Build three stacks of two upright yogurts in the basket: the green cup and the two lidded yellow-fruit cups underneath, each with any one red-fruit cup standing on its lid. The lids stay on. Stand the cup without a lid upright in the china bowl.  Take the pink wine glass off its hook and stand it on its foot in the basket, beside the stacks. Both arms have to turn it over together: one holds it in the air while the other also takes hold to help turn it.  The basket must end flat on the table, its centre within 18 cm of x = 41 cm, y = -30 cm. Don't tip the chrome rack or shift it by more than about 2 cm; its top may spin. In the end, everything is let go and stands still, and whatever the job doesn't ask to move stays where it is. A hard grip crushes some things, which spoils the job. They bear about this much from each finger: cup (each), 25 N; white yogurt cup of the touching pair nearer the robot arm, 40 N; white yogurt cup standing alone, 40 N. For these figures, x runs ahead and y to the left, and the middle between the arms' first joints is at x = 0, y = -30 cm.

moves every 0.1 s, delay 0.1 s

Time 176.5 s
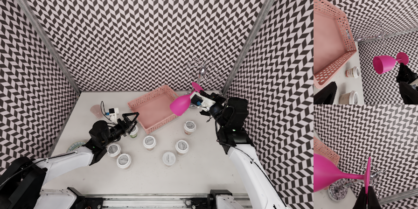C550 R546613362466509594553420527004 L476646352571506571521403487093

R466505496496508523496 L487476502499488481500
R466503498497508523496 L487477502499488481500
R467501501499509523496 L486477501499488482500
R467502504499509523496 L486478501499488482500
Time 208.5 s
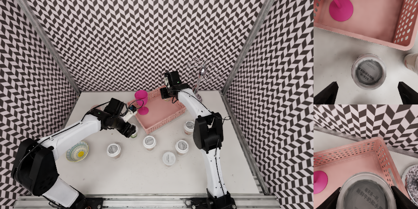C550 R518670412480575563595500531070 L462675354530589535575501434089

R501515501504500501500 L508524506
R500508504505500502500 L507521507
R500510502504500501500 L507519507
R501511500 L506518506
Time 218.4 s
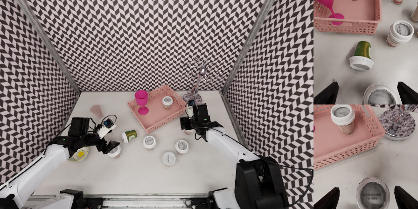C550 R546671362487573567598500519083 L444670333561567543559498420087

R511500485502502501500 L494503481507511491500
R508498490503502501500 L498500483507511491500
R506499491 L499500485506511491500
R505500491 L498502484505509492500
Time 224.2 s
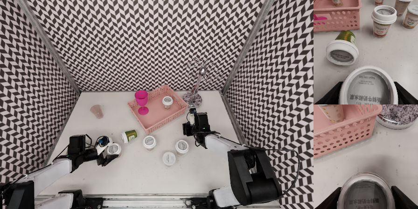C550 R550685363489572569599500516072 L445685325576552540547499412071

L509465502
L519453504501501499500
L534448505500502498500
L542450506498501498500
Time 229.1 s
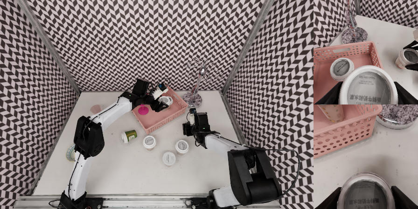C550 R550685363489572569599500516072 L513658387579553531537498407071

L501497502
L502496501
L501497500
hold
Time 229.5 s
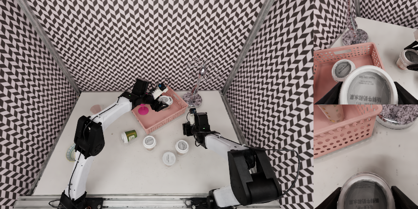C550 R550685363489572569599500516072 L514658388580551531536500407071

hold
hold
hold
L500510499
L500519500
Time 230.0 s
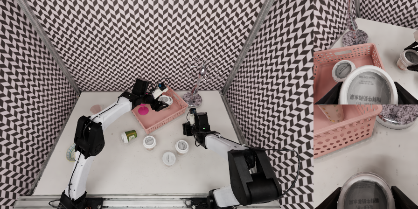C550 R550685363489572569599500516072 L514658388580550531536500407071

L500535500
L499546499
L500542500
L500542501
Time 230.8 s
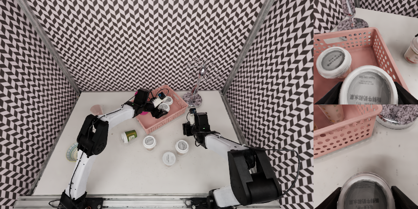C550 R550685363489572569599500516072 L514677388580551531536500407071

L499526500
L499519499
L498515499
L498512498
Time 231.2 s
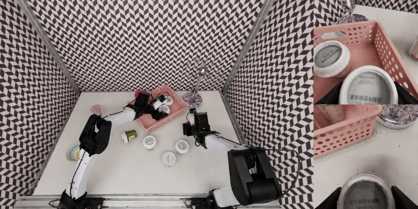C550 R550685363489572569599500516072 L514681389581550532536501407071

L497512497
R499491500 L497513497497500502514
R499482500 L497514496497500502511
R496467504 L497503497497500502506
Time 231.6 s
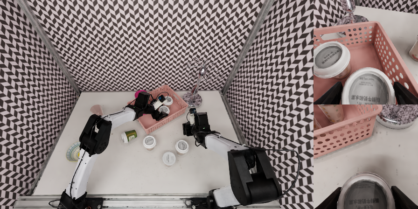C550 R550684363489572568599500516072 L514681389581549532536502407082

R493455507 L497494497497499502500
R486449514500498500500 L496479492497493502500
R482450517498497500500 L496463488497487501500
R479455520496496499500 L487451480498481501500
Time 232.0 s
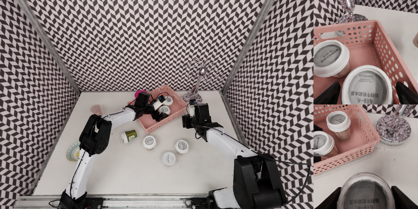C550 R546664370486568572598500519072 L513682387579551533539499408082

R478463521494496499500 L482438474500478499500
R478483520492496498500 L473447474502482499500
R479498518490496498500 L465462479503487498500
R479505518491496498500 L460480483502491499500
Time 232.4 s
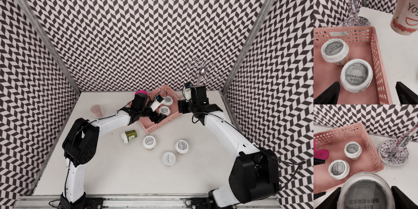C550 R538649379482566573597500524072 L508668376575551543550500414082

R485509512492498498500 L467492491501493500500
R484511514494498498500 L467491491501495499500
R483513517495498499500 L467485487503497498500
R480514524497497499500 L462483479503499498500
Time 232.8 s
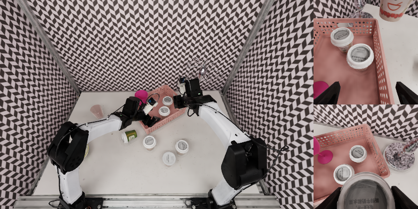C550 R532648385481570569596500527072 L496671372572553545554498416082

R485514518497498499500 L472479485504500498500
R487516514497498499500 L474479485505501498500
R487515513 L472483482504501498500
R486515516 L464489475
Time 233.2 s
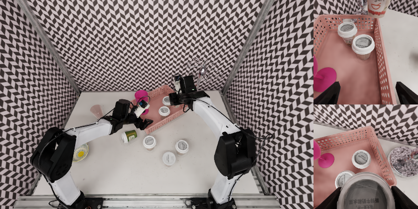C550 R528651391480570568596500529072 L486669366572552546554498416082

R488515513 L472488482
R491514510498499499500 L473487483504502499500
R494512509 L472491480503503499500
R493510510 L465496474502502499500
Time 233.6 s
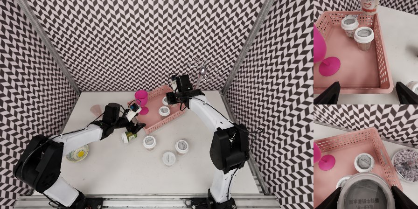C550 R525653394479571567595500530072 L476668361573551546554499416082

R494511507 L474494481
R496511505 L477496481502502500506
R498510503 L475501480502503500506
R499509503 L470507475501503500500
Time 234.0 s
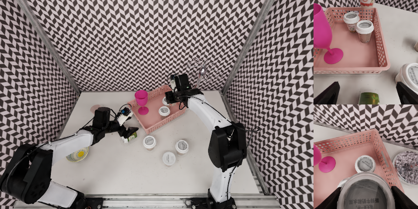C550 R524653395478571567595500531072 L467669355574550546554499416087

R499510503 L466511476
R499510503 L471511476502503499500
R499509502 L476511478502504499500
R499505501 L486505484503504499500
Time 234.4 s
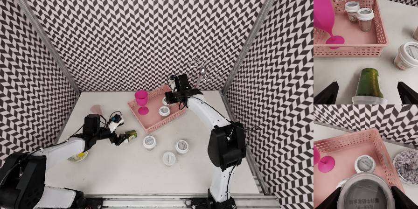C550 R524655396479572566595500531072 L455676348573550546554497416087

L490503487503504500500
R499498500 L491502489503503500500
L489504489502502500500
R500498501 L490504490
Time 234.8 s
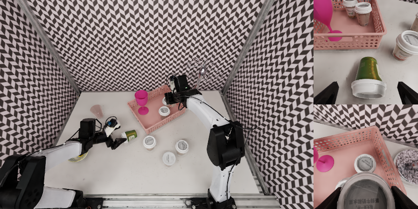C550 R524656396479572566595499530072 L451679346574549545553499415087

R500498501 L493503490
L496500492
L496501493
L495501493
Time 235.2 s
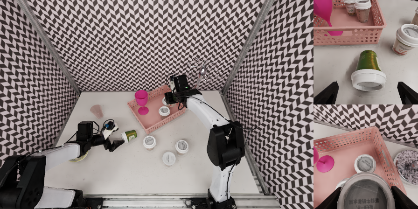C550 R524656396479572566595500530072 L449680344575549545552499414087

L494502492
L494503492
L497502493
L499500494
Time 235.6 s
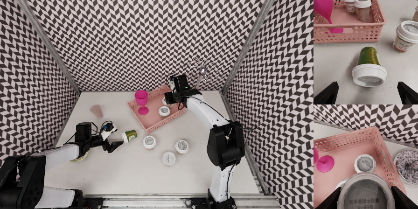C550 R524656396479572566595500530072 L447681343575549545552500415087

L500500495
L500499495
L500500495
L500500495
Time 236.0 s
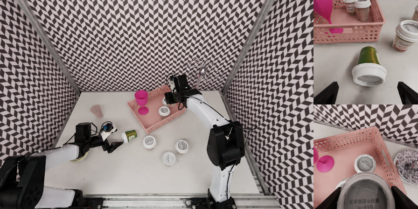C550 R524656396479572566595500530072 L448681343575548545551501414087

L500500496
L500499497
L500499497
L500500498
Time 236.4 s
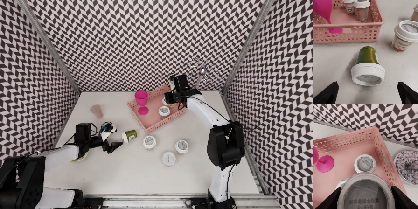C550 R524656396479572566595500530072 L448681342575548545551500414087

hold
hold
hold
hold
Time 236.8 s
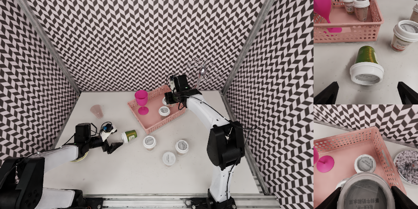C550 R524656396479572566595500530072 L448681342575549544551499414087

hold
R497502509 L504508503502501498500
R494504518 L508515505503502496500
R491508528 L512519508503503495500
R491515527 L514516510503502495500
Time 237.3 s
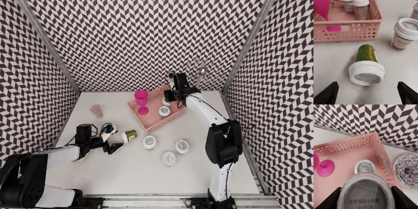C550 R522653402478569569595500530072 L448686342576548543550498414087

R493519522496500499500 L515507512506502495500
R496518512495500499500 L512501510506502496500
R498518507495500499500 L511501509504501497500
R498517505495500499500 L511501508503500498500
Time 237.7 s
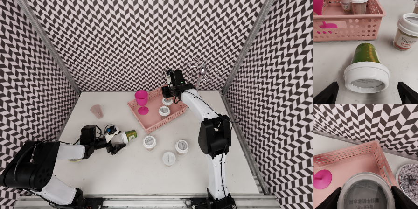C550 R519656410478569569595499530072 L451689344579544544549499413087

R498517505496500499500 L511503507
R498518504495500499500 L510503508
R499518502495500499500 L506503508
R500517500496500499500 L506504509
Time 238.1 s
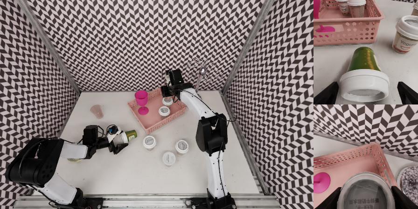C550 R518658413478569569595500530072 L454690344580542542547498412087

R501518497496500499500 L507504511
R501518496496500499500 L508505511
R501519497496500499500 L507503512
R501520497496500499500 L505501512502498500500
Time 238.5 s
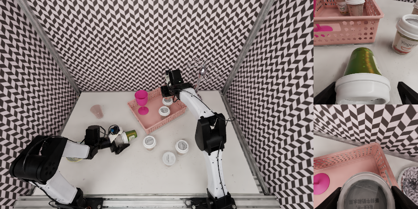C550 R518659413478569569595500530072 L456691345580542542547498412087

R501519496496500499500 L503500511502498500500
R501520496496500499500 L502500510502498500495
R501520496496500499500 L502500509502498501495
R501519496496500499500 L502500509502498501494
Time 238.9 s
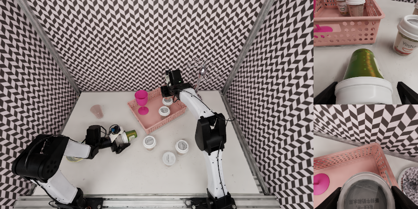C550 R518660413479569569595500530072 L457691346580542542547498412083

R501515497496500499500 L501500507502498501494
R500509498 L500500505501499500494
R500505498 L499500503500499500494
L500500501500500500494
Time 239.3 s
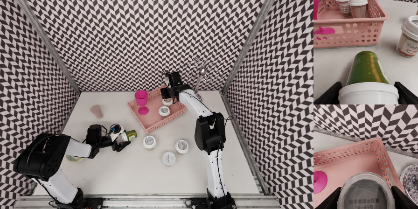C550 R518664412479571567595500530072 L457691348580542544548499412075

L500500500500500500494
L500500500500500500494
L500500500500500500495
L500500500500500500495
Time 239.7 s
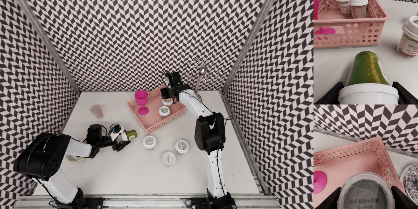C550 R518664412479571567595500530072 L457691348580542544548499413072

R501500499500500500514 L500500500500500500507
R501500499500500500511
R500499499500500500506
R500498499
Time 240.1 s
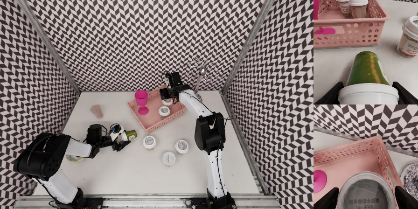C550 R518664412479572566595500530084 L457691348580542544548499413072

R500497500
R500498500
R500497500
R500497500
R500498500
R500498500
R500498500
R500498500
R500498500
R500498500
R500498500
R500498500
R500498500
hold
R500498500
hold
R500498500
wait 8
R501491495 L499495499499500503500
R502485491 L498489499497500506500
R505474483 L496481498494500512500
R507468477 L495474496493501516500
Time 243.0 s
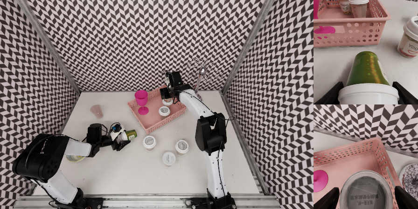C550 R519660411479570568595500530084 L457689348577547543549499413072

R508479466497503499500 L494478494492502518500
R509495458495505499500 L493490490489502519500
R508509457494506499500 L491503485487502518500
R506516460494507499500 L491506483486502518500
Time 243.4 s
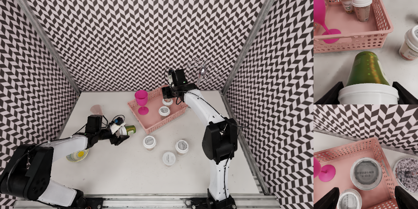C550 R522652398480572567596501528084 L456682350569561540549502413072

R506516464496509499500 L491500485489502518500
R507514464498509499500 L492494488491502517500
R508512463499510499500 L492492489492502517500
R509509463500510500500 L491492489491502517500
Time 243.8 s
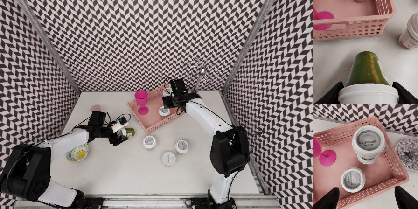C550 R523657383485575564598501521084 L454683348557575532548501412072

R509509465500511500500 L491493489491502517500
R509510465499511500500 L491495489490502517500
R509512464499511499500 L490500487489502517500
R509514463498511499500 L489503486488502518500
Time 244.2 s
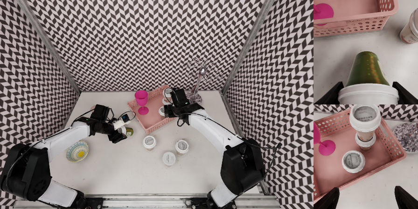C550 R525659370490576565599502513084 L453679348545585526546503411072

R510515462498511499500 L489502486488502518500
R511514462497512499500 L489501487489502518500
R512515461497512498500 L489501487489501517500
R512516460497512498500 L488502486489501518500
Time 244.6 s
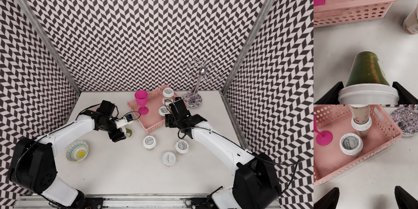C550 R527661357494576565600503505084 L452680347531593518545503411072

R514519457495512497500 L488502486488501518500
R515520457495512497500 L488502487488501518500
R516519456494512496500 L487502487488500518500
R516519458494512496500 L486502486488500518500
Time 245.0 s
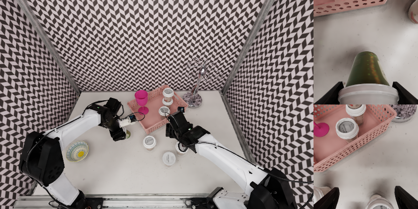C550 R528664343498577564600505497084 L450680347516598511542503409072

R516518462494511495500 L486501485488499518500
R515516473495509495500 L488500485490499514500
R515515477495509494500 L488499485491499513500
R514513480496508494500 L487499485491499513500
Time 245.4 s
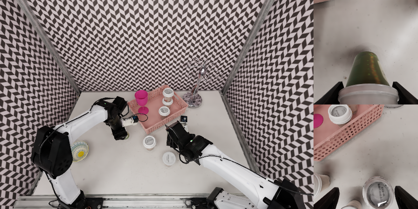C550 R530667333501579562599506491084 L449681347503600505542503409072

R513513480496507494500 L488499487491499512500
R513512482496506494500 L489499487491499511500
R513511485496505494500 L489498486492499510500
R512510489497504493500 L490497486493500508500
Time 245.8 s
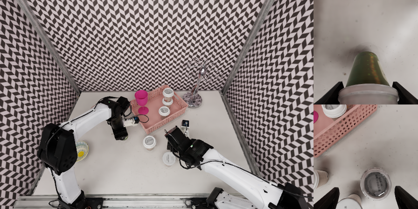C550 R530668329503579561599507487084 L448682347495600500542503409072

R512510490497504493500 L491497487493500509500
R511510489497504493500 L491497488492500509500
R511510488496504493500 L491498488492500510500
R512510488497504493500 L490498486492499510500
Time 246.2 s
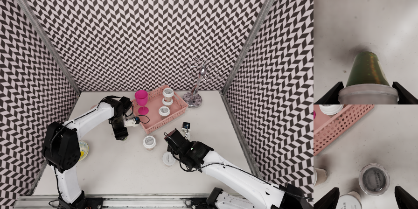C550 R530669326504580560599507485084 L448682347490599498541503409072

R512509491497503493500 L489498485492499510500
R512508494497503493500 L489497486492499510500
R511507496497502493500 L490496487492500508500
R510507497497502493500 L490496487493500507500
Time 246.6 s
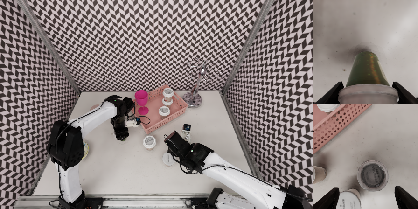C550 R531669325504580560598507483084 L448682346484599496541502409072

R510507497497501493500 L490496486494500506500
R509507497498501493500 L491495486494500505500
R508506498498501493500 L491496487494500505500
R506506498498501494500 L492496488495500504500
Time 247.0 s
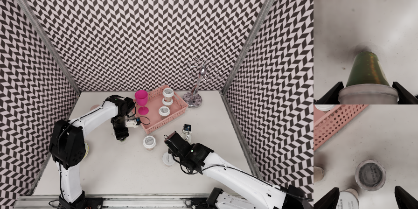C550 R533670324507580559598504483084 L447682345482598493541501409072

R504504499498500496500 L494497491496500503500
L496499494498500502500
L498499497
hold
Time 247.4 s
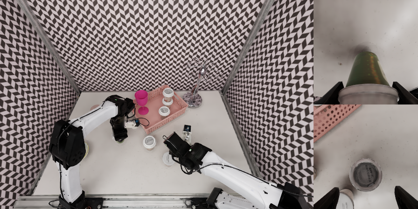C550 R534671324511581557598500482084 L445681343479597490541500409072

hold
hold
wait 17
R500507503 L500504500
R501513507 L500510499
